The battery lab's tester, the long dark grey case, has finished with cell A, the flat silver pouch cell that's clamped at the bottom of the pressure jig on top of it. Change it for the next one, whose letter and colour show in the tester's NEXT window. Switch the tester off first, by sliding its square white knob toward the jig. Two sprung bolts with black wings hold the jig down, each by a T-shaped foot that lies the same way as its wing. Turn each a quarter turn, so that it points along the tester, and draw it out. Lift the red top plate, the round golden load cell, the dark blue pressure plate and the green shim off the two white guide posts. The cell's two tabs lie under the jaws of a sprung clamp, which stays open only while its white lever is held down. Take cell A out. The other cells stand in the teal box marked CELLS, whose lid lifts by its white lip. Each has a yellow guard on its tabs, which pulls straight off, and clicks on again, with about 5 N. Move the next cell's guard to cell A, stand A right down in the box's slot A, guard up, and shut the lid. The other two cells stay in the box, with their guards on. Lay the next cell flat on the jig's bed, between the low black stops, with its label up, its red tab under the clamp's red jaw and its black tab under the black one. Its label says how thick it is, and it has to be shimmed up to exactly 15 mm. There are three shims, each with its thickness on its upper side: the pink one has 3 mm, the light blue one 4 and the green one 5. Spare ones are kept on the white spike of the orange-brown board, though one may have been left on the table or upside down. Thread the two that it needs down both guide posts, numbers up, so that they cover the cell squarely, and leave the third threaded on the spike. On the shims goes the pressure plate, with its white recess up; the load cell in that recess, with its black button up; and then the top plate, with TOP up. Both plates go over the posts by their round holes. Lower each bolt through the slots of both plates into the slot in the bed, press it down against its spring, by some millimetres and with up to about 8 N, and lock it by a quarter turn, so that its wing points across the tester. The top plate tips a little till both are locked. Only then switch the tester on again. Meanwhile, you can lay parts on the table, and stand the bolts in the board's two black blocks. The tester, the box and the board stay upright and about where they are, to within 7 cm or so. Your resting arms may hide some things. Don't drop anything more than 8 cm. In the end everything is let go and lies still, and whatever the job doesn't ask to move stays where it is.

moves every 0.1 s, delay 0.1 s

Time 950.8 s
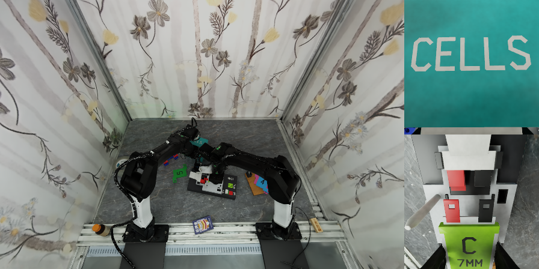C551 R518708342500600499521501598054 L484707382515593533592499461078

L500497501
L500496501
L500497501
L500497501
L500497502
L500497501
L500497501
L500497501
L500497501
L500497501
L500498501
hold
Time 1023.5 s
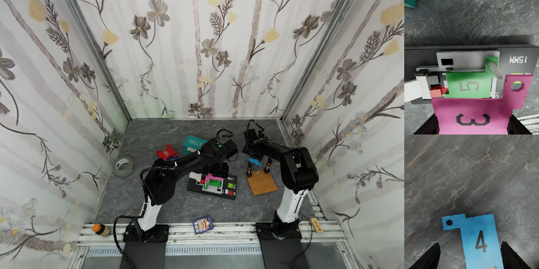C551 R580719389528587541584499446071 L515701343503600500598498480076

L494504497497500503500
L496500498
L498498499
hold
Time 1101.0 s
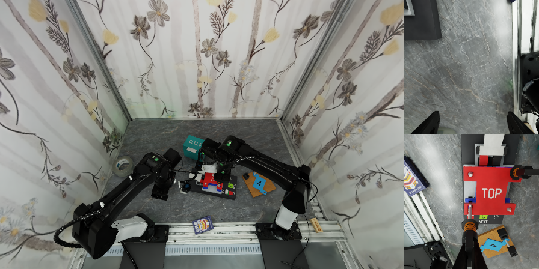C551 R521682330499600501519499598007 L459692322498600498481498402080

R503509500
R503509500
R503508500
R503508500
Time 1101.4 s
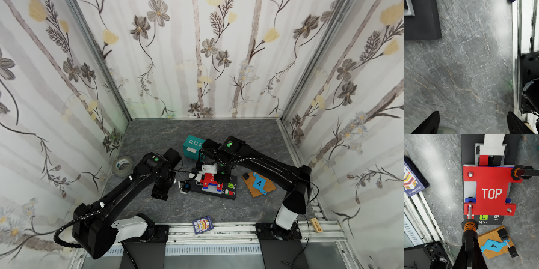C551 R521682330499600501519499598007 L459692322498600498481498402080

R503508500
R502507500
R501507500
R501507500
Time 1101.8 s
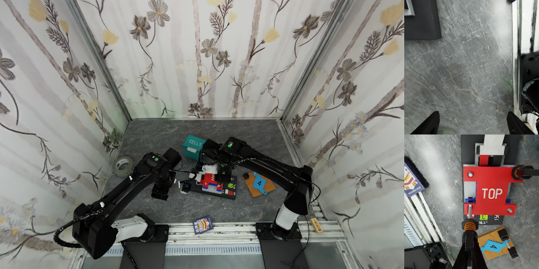C551 R522682330498600502519499598007 L459692322498600498481498402080

R501507500
R501506500
R501506500
R501506500
R501506500
R501506500
R501506500
R501506500
R502502500
R504497500
R504498500
R504498500
R505500500
R505500500
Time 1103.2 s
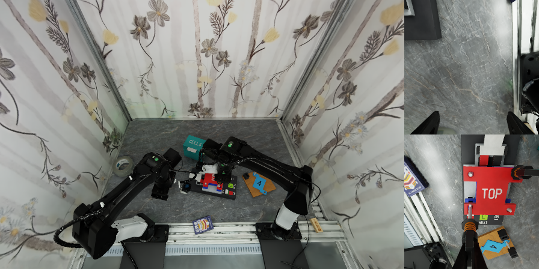C551 R522682330498600501519499598007 L459692322498600498481498402080

R505502500
R505504500
R504506500
R504508500
R504510500
R504512500
R503512500
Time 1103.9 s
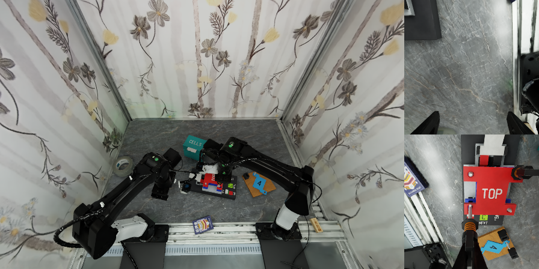C551 R522682330497600502519499598007 L459692322498600498481498402080

R503511501498501497493
R503511501498501497493
R503511501498501497493
R503511501498501497493
R503511501498501497493
R503511501498501497493
R503511501498501497493
R503511501498501497493
R503511501498501497493
R503511501498501497493
R502511500498501497493
R503511501499501497493
R503505501499500497493
R503500500498500497493
R503494501498501497493
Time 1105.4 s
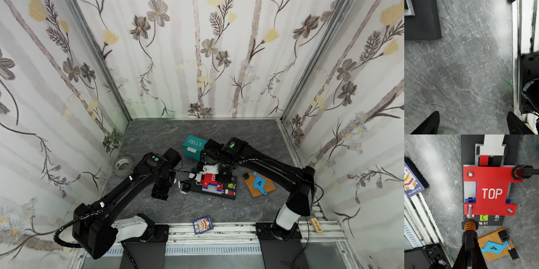C551 R522682330496600502519499598007 L459692322498600498481498402080

R503489501498501496493
R504492500498501496493
R505493499
R506493499
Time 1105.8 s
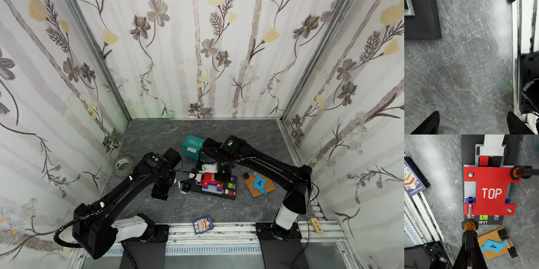C551 R521681330498600500519500598007 L459692322498600498481498402080

R505493499
R505493500
R504494500
R503497501
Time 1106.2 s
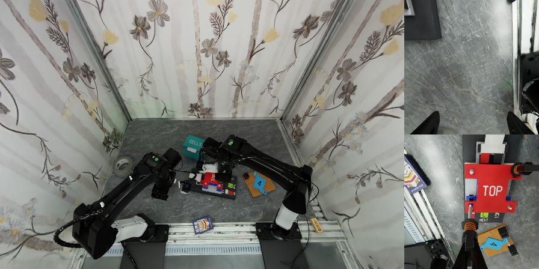C551 R522680330499600500519500598007 L459692322498600498481498402080

R501499501
hold
hold
hold
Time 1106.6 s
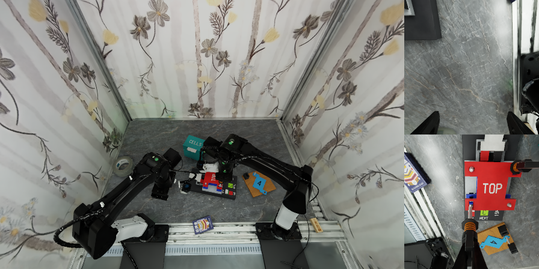C551 R523679330500600500519500598007 L459692322498600498481498402080

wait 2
R499502501
R499505501
R499507501
R499510501
R500512500
R501514499
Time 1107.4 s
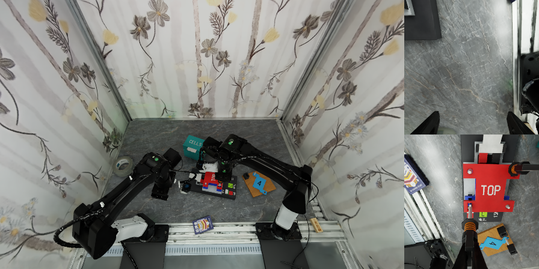C551 R522681330500600500519500598007 L459692322498600498481498402080

R501511499
R501508499
R501504499
R501504499
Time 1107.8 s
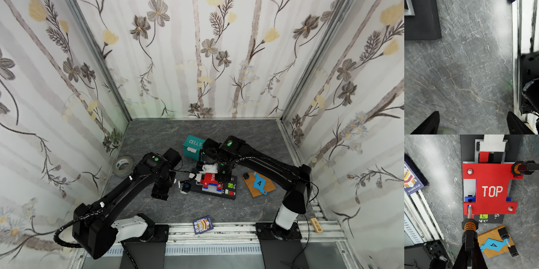C551 R522683330500600500519500598007 L459692322498600498481498402080

R501502499
hold
R501498499
R501498499
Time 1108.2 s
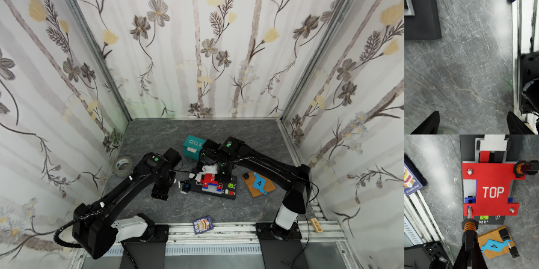C551 R522684330500600500519500598007 L459692322498600498481498402080

R501497499
R501497499
R501498499
hold
hold
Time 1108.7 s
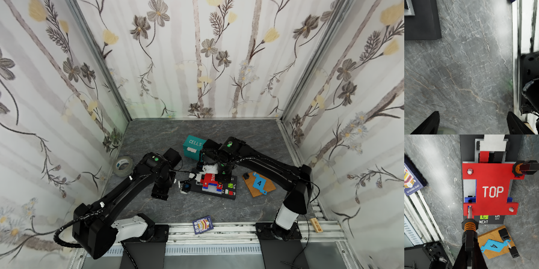C551 R523683330500600500519500598007 L459692322498600498481498402080

hold
hold
R501504499
R501508499
R501511500
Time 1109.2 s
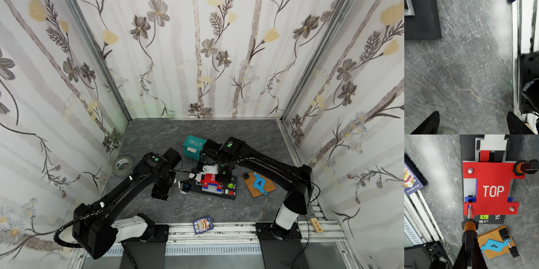C551 R523684330501600500519500598007 L459692322498600498481498402080

R499510501
R498509501
R498508501
R498507501
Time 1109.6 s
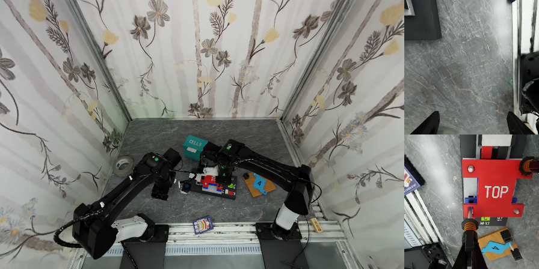C551 R524688330501600500519500598007 L459692322498600498481498402080

R497507501
R497507501
R497509501
R497509501
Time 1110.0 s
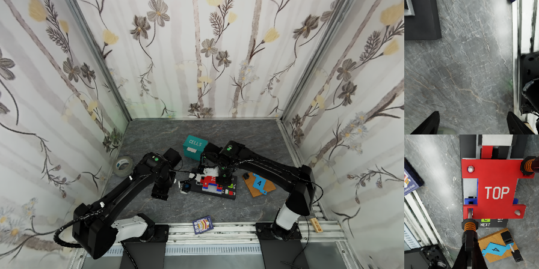C551 R524688330500600500519500598007 L459692322498600498481498402080

R496509502
R496509502
R496509502
R496509502
R496509502
R496509502
R496509502
R496509502
R496509502
R496509502
R496509502
R496509502
R496506502
R496503502
R496500502
R496497502
R496498502
R495499502
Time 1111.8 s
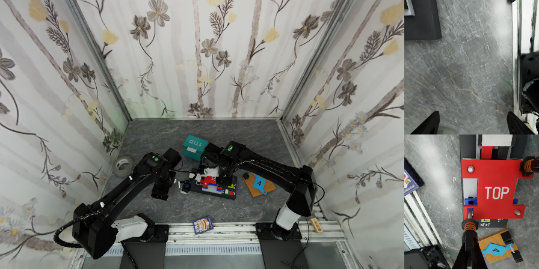C551 R524688330499600501519499598007 L459692322498600498481498402080

R496501502
R496503502
R496505502
R495508502
R495510502
R495513502
R495513502
R495512502
R495512502
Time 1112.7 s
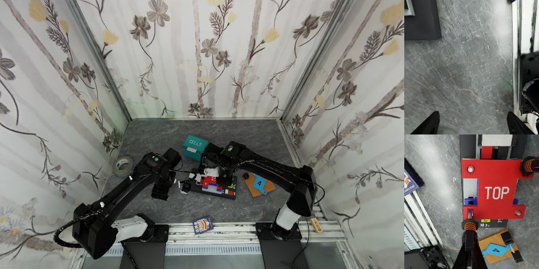C551 R524689330499600501520499598007 L459692322498600498481498402080

R495512503
R495512503
R496512503
R495512502
R495512502
R495512502
R496512503
R495512503
R495512503
R495512502
R495507502
R495503502
R495498502
R495494502
R495494502
R496495502
R497494501
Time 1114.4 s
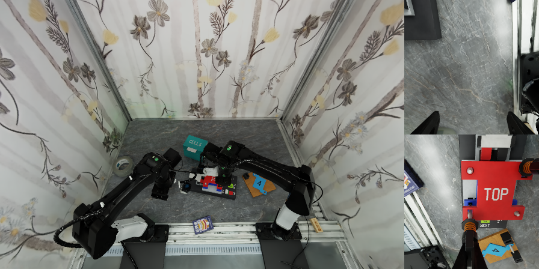C551 R523689330500600500520500598007 L459692322498600498481498402080

R498494501
R498494501
R498495500
R498496500
R499497500
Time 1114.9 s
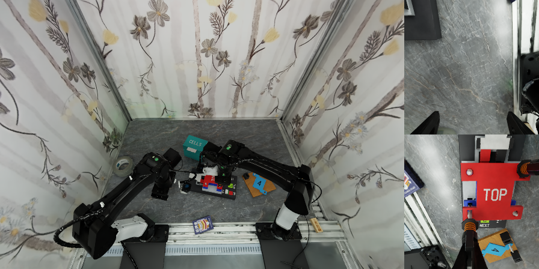C551 R523687330500600500520500598007 L459692322498600498481498402080

hold
hold
hold
hold
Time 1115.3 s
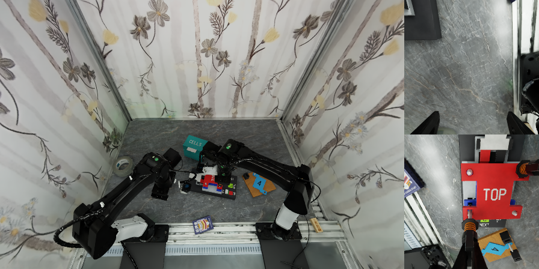C551 R523687330500600500520500598007 L459692322498600498481498402080

R500503499
R500505499
R500508499
R500511500
R500514500
R500514500
R500511499
R500509500
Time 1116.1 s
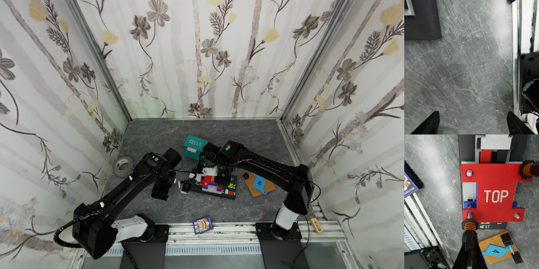C551 R522690330500600500520500598007 L459692322498600498481498402080

R500507500
R500506500
R500506499
R500506500
R500505500
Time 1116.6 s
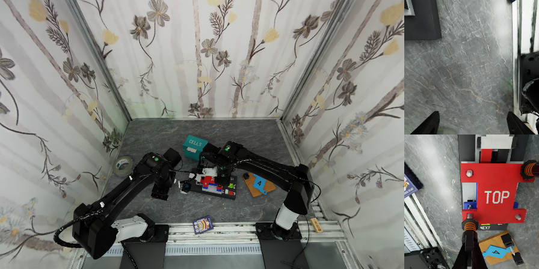C551 R522691330500600500520500598007 L459692322498600498481498402080

hold
hold
hold
hold
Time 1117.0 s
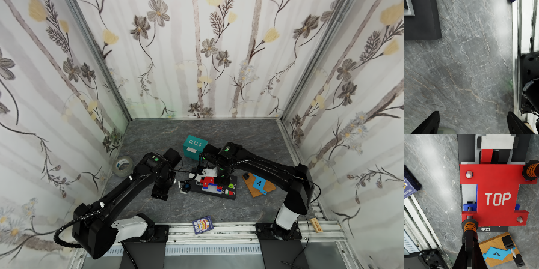C551 R522692330500600500520500598007 L459692322498600498481498402080

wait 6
R501502499
R501505499
R500508499
R499507500
R498507500
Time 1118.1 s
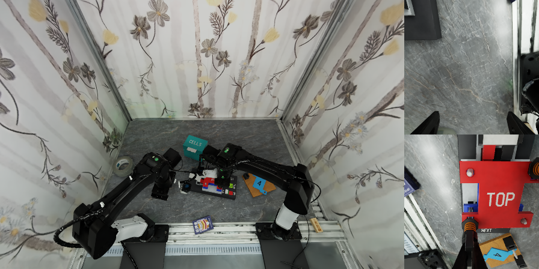C551 R523694330501600499520501598007 L459692322498600498481498402080

R498507500
R499505500
R499507500
R498509500
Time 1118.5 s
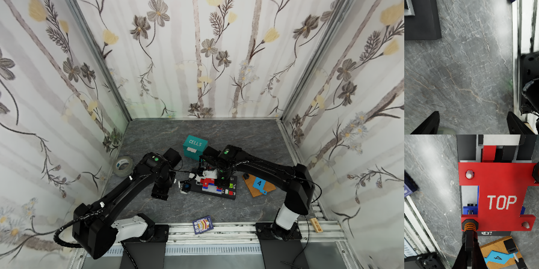C551 R523696330500600500520500598007 L459692322498600498481498402080

R498510500
R498508500
R498506500
R498505500
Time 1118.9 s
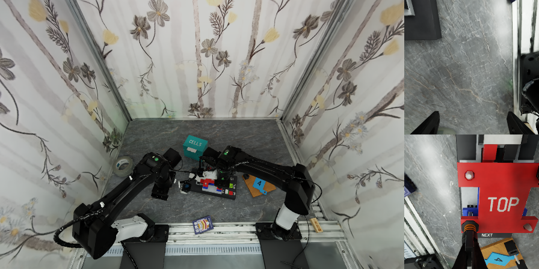C551 R523697330500600500520500598007 L459692322498600498481498402080

R498505500
R498504500
R498503500
R498503500
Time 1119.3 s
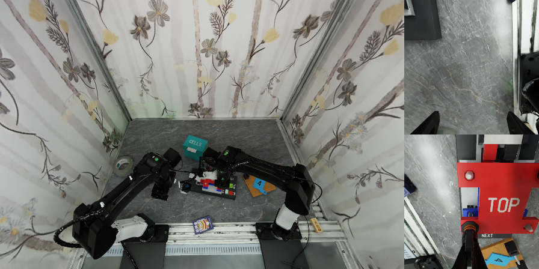C551 R523698330500600500520500598007 L459692322498600498481498402080

R498503500
R498502500
R498502500
R498502500
R498502500
R498502500
R498502500
R498502500
R499502500
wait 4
R499501500500508501493
R499501500499516501493
R499500500499523501493
R500500500499527501493
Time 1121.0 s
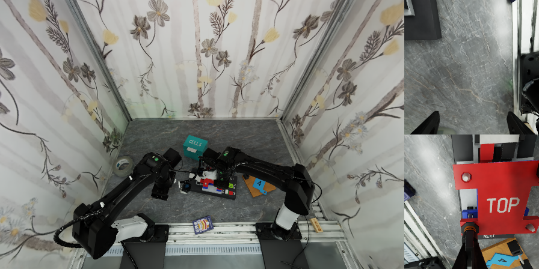C551 R522698330500600501528499596007 L459692322498600498481498402080

R501501500499529500493
R501501500499530500493
R501501500499531500493
R501501500498531500493
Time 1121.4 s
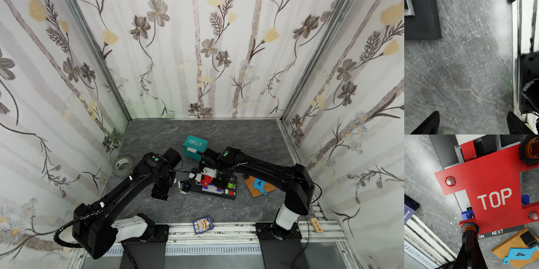C551 R522698330499600501552500586007 L459692322498600498481498402080

R501501500498531500493
R502501500498531500493
R502501500498532500493
R502501500498532500493
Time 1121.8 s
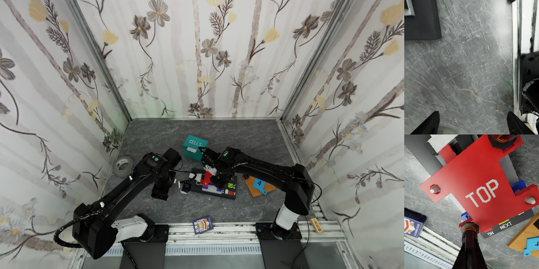C551 R522698330499600500576501565007 L459692322498600498481498402080

R502501500498532500493
R502501500498532499493
R503501500498531499493
R503501500498531499493
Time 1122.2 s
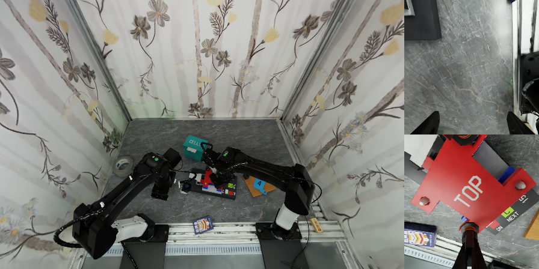C551 R522698330498600500590501543007 L459692322498600498481498402080

R503501500498531499493
R503501500498531499493
R504500500498532499493
R504501500497532499493
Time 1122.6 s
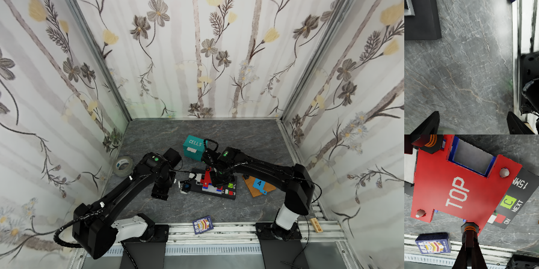C551 R522698330498600500599502516007 L459692322498600498481498402080

R504501500497532499493
R505501500497532498493
R505497500498524498493
R505493500498516498493
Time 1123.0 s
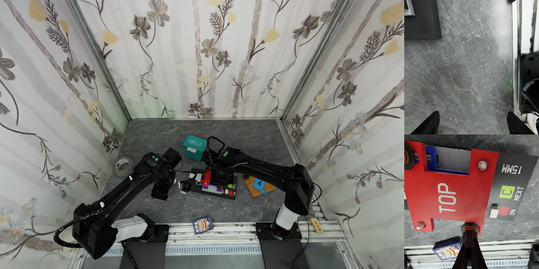C551 R521698330497600500599503488007 L459692322498600498481498402080

R505493500498510498493
R505494499498506498493
R505494499499504498493
R505494499499502499493
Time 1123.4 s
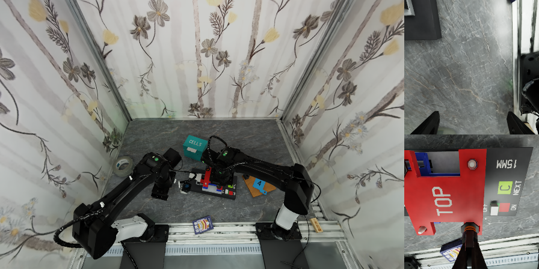C551 R521698330498600500598502478007 L459692322498600498481498402080

R505494499
R505494499
R505494499
R505495499
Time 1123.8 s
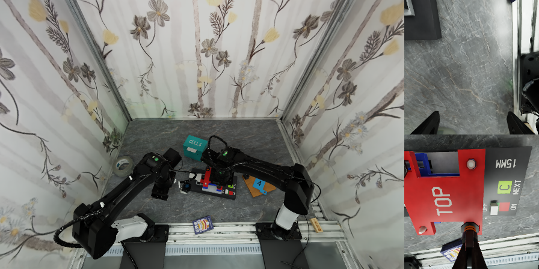C551 R521697330498600500597502477007 L459692322498600498481498402080

R505496499
R504497499
R503498499
R502498499
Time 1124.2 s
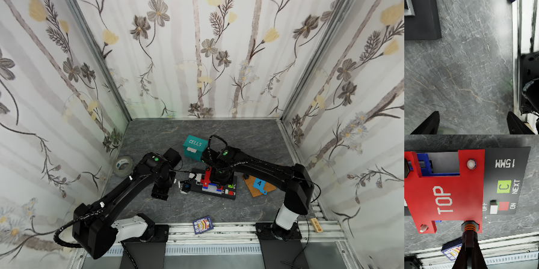C551 R521697330498600500597502477007 L459692322498600498481498402080

R502498499
R502498499
R502499499
R502499499
R502499499
R502499499
R502499499
R502499499
R502499499
R502499499499500499525
R502500499499500499525
R501500499500500499519
R497500505
R495499506503500502500
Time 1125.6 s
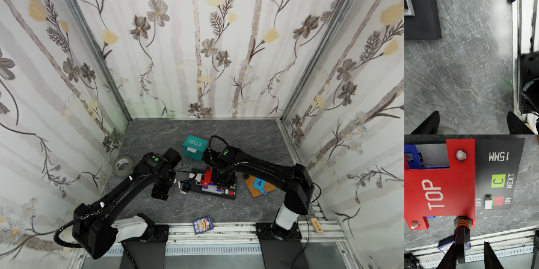C551 R523697327500600496597499477031 L459692322498600498481498402080

R495500506503500502500
R495493506503500502500
R496487505503500501500
R497477505
R498469503
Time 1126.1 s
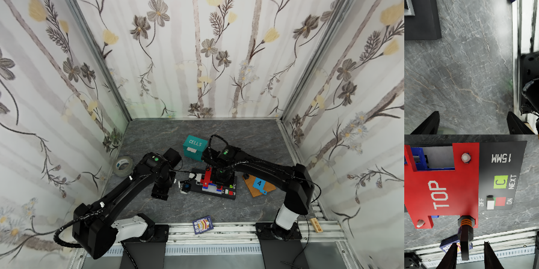C551 R521694329497600498597502477031 L459692322498600498481498402080

R502477501
R504489499
R506499498499500497500
R504500499
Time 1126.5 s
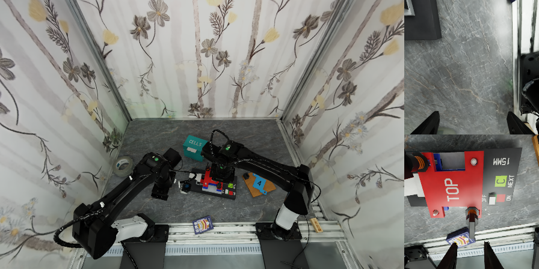C551 R521688329497600499597502477031 L459692322498600498481498402080

R502500500
hold
hold
R504499501504494502500
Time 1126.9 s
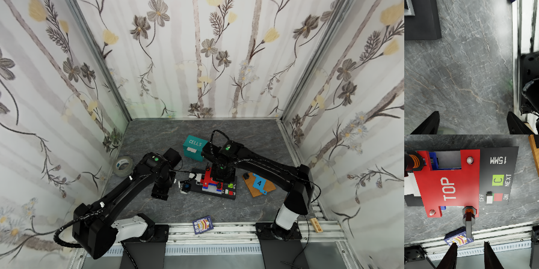C551 R522688329498600499597502477031 L459692322498600498481498402080

R507497500508487504500
R512497499511481506500
R512493499514478508500
R510495501515477510505
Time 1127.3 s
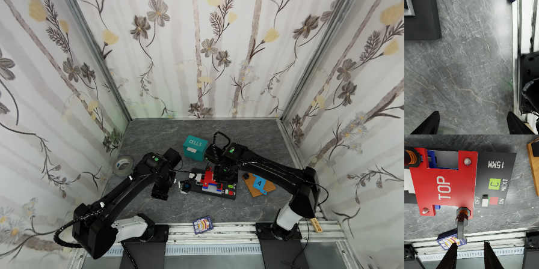C551 R526688328495600504599505491031 L459692322498600498481498402080

R508499503516476510505
R507504504515476510500
R505504505516475510500
R503504506516475511500
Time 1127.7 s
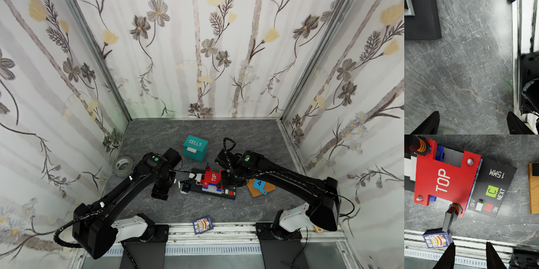C551 R531689326487598513599511511035 L459692322498600498481498402080

R502504506517475512500
R501505506517475512500
R499505506517474513500
R496505505516473513506
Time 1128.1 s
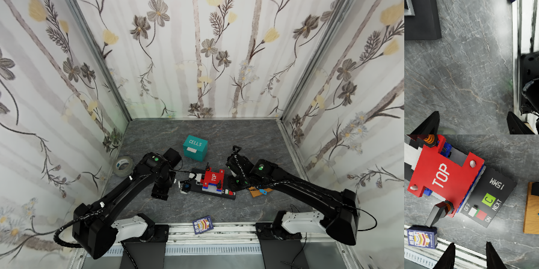C551 R537692326475594522592515537035 L459692322498600498481498402080

R494505505516473514506
R493505504516473514505
R492505503517472514500
R490504503517472514500
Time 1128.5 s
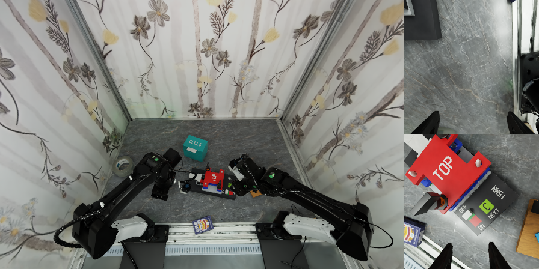C551 R540696327465590525582516555042 L459692322498600498481498402080

R489504503518471514500
R488504503518471515500
R487504503518471515500
R485503502518470515500
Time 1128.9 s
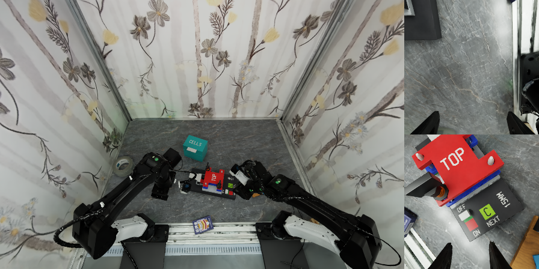C551 R542702327453584526566515573043 L459692322498600498481498402080

R483502502519470516500
R482501502519470516500
R481500501519470516500
R481496501516476514500
